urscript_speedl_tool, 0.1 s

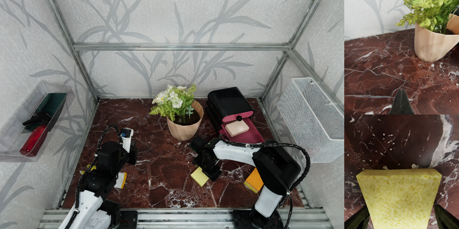R 167 866 342, 1 100 -1, 68 -2 -73, 89. L -168 675 394, 27 43 86, 95 -1 -30, 0. Camera 882, 0 77 64, 100 0 0

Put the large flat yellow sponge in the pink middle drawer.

speedl(in_tool([-0.004, 0.001, 0.002, 0.00, 0.00, 0.00]), a=5) # right
rq_move(15) # right
speedl(in_tool([0.000, 0.000, 0.000, 0.00, 0.00, 0.00]), a=5) # left
rq_move(255) # left
